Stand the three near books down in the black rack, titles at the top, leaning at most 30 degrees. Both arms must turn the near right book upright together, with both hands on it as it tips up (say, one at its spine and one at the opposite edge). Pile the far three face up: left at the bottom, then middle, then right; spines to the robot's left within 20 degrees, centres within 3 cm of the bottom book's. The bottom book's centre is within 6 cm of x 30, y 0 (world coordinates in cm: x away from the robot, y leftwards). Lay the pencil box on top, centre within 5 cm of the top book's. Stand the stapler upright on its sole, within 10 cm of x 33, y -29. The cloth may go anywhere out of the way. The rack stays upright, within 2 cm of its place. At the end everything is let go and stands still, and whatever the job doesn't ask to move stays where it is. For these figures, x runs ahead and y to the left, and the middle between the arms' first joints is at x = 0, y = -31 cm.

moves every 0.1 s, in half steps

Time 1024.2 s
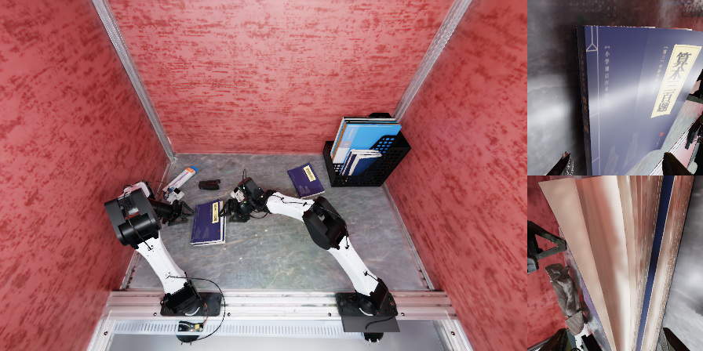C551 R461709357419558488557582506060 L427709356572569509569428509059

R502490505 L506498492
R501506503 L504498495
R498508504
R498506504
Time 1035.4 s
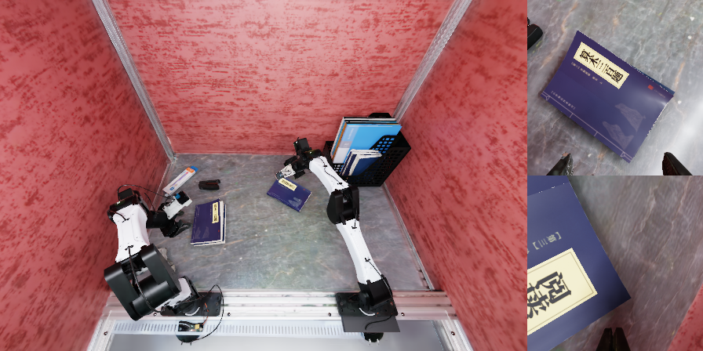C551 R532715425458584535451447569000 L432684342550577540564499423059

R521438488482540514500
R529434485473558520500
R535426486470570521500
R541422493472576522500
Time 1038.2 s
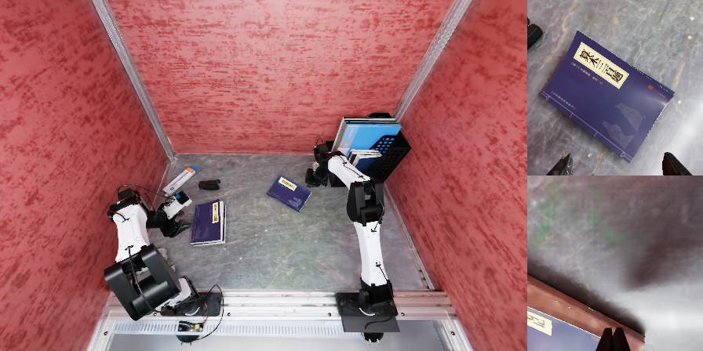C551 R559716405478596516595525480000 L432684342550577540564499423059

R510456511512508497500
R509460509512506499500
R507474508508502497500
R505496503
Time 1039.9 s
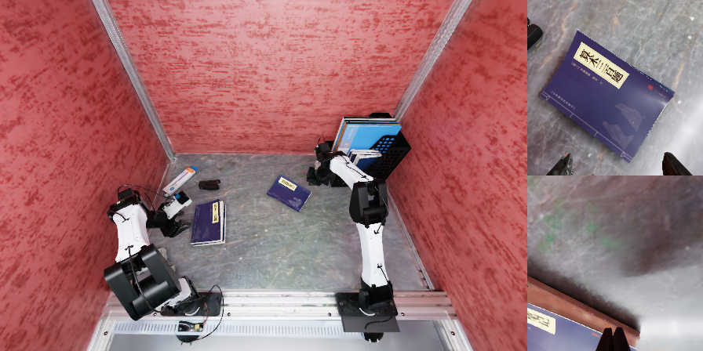C551 R561715406480596521595524479000 L432684342550577540564499423059

R491556509
R491548514
R493538510502498501500
R493534506
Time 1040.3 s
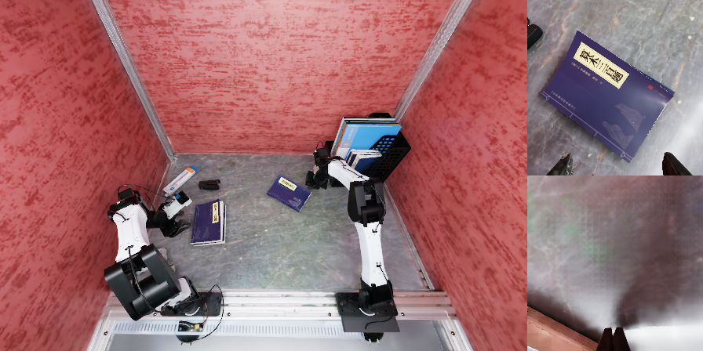C551 R561722406480596521595524478000 L432684342550577540564499423059

R493524501
R491516500
R491514496
R491514491
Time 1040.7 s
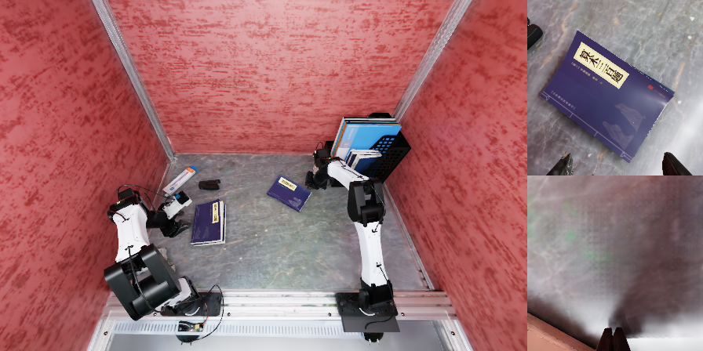C551 R561723407480595522595525479000 L432684342550577540564499423059

R489514486
R485512480
R480510477495500502500
R474508475495502502500
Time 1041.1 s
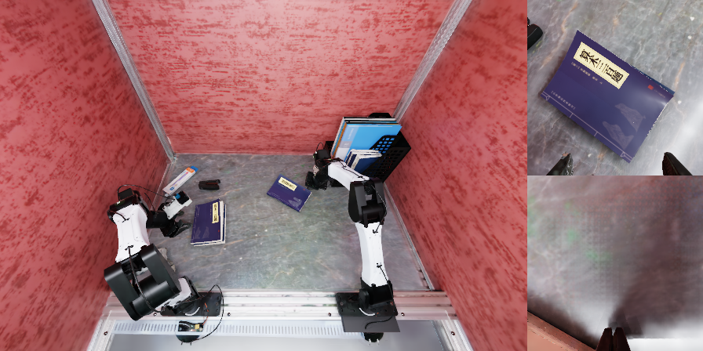C551 R561723407480595524594526479000 L432684342550577540564499423059

R469510468495506502500
R465512457495512502500
R465510448495520502500
R468510445495526502500
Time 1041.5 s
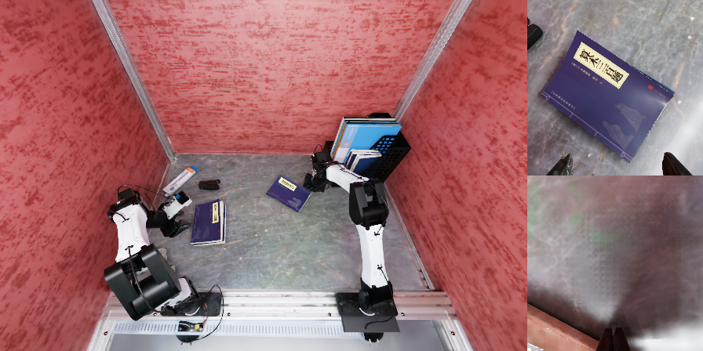C551 R558723404482594528593526474000 L432684342550577540564499423059

R464508432494536504500
R459508419492544503500
R450508405491548505500
R444506403491552505500
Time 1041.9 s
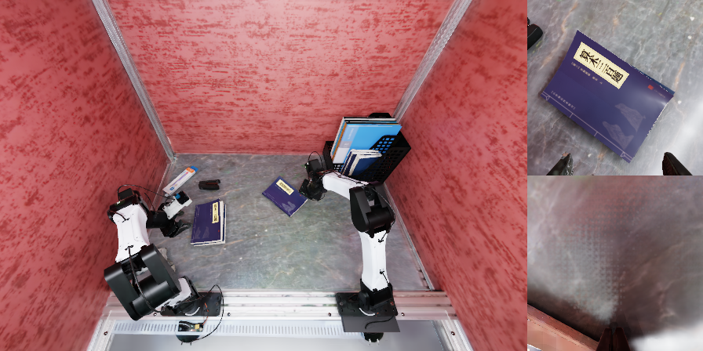C551 R553723394487594532586526457000 L432684342550577540564499423059

R454506420491544505500
R455508423491544505500
R455508421490546502500
R460508421490540502500
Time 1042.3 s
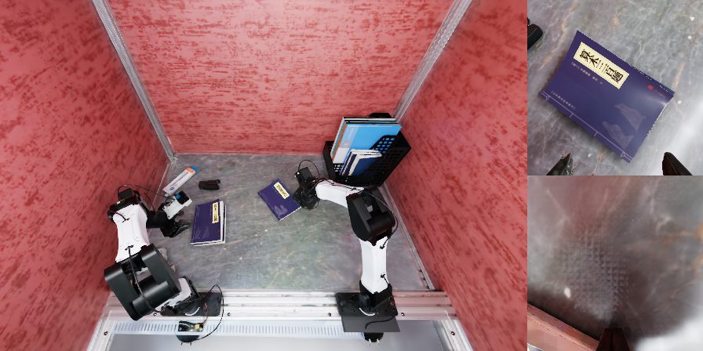C551 R546723385493594534576527441000 L432684342550577540564499423059

R452508415488542501500
R449510412487544500500
R458510420487540500500
R450508419487538500500
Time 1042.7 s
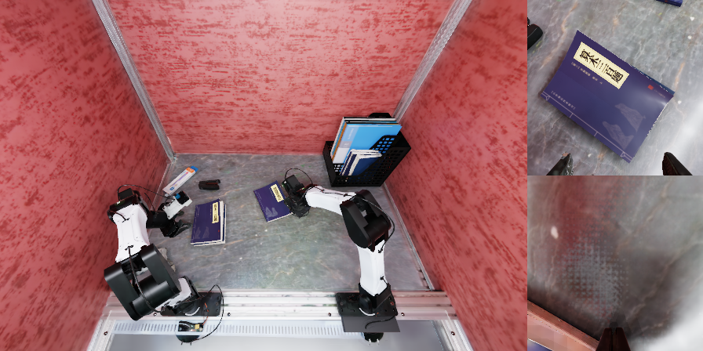C551 R538723376499594534564527428000 L432684342550577540564499423059

R445508421488538501500
R451508430489534499500
R446506441490524502500
R449506458493520501500
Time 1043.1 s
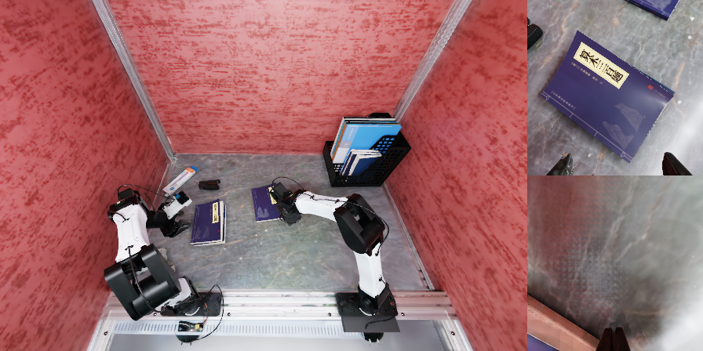C551 R529723367502595532555525420000 L432684342550577540564499423059

R469504477494510499500
R486502487495502497500
R509492491494500495500
R524482491493500492500
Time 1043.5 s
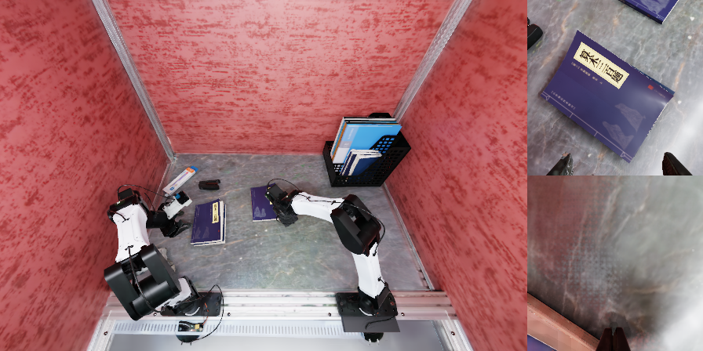C551 R527723366503595531553524419000 L432684342550577540564499423059

R521458497495500496500
R520434505500502500500
R512434508
R500440509506500505500
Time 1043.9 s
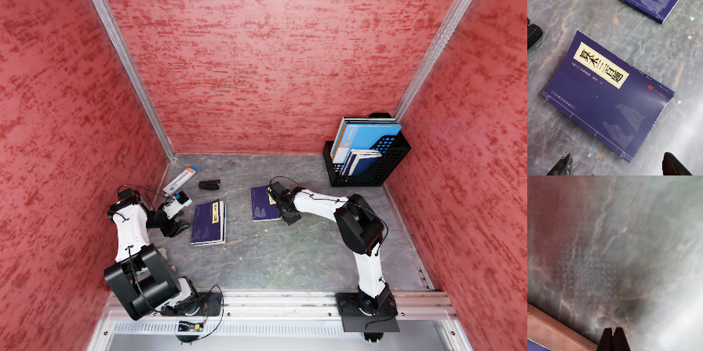C551 R530720366506596528552521417000 L432684342550577540564499423059

R495454506506498505500
R496466503
R496468503
R496468503
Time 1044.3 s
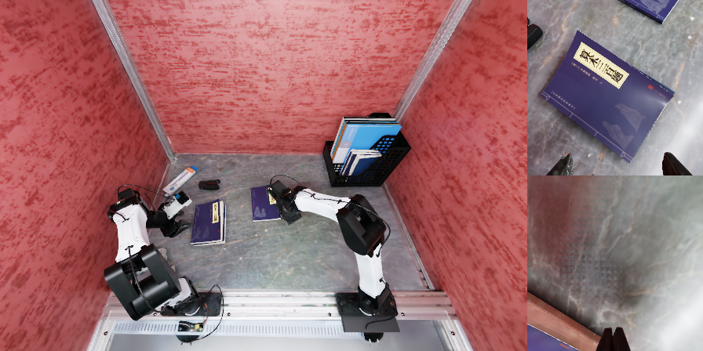C551 R530718366505596529552522418000 L432684342550577540564499423059

R496470505
R496480505
R496490503
hold
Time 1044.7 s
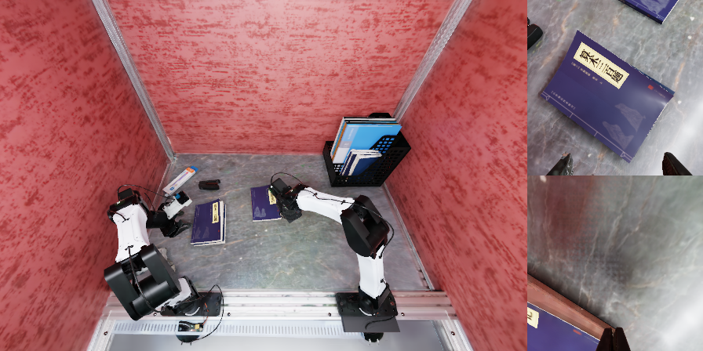C551 R530715366504595531552524418000 L432684342550577540564499423059

hold
hold
R488458507489480510540 L510504525491492491500
R475418515479460521540 L521508550482484482500
R467422522475444530540 L532510573474478476500
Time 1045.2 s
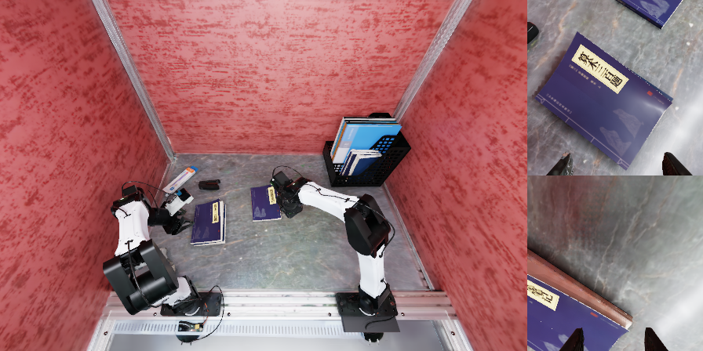C551 R527707370495596527558525422041 L434686345552577537566491425059

R468454516475434535521 L536510583471472473500
R470498497475426535514 L542510584471468473500
R468516494478422538500 L547512584469466472500
R463520504486422544500 L558516583466466473500
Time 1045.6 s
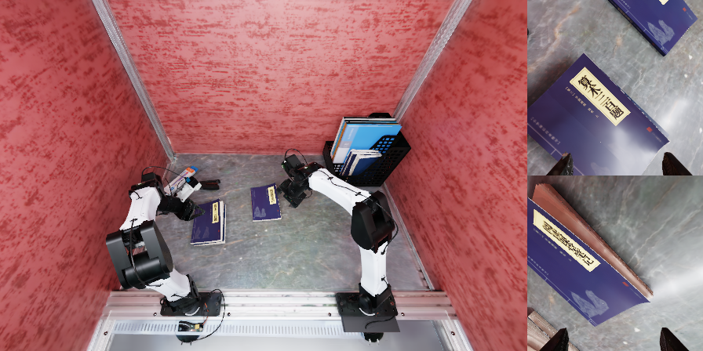C551 R525699374470594514574532441059 L442689357558576529571471436059

R461520512492424549500 L564516584466468473500
R465516519501426554500 L572520581465468475500
R466510521510428558500 L576522578464468474500
R470506526519432562500 L583524572463468476500
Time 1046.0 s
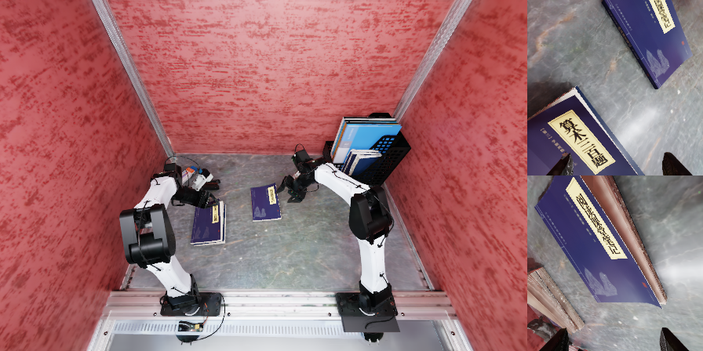C551 R523699378446584501579551466059 L453694368563575521574451454059

R473500529525436565500 L588524571462468478500
R479536534533440566500 L595526565461468479500
R485572537538444569500 L600528560458468480500
R485572522529460551500 L606534552458468482500
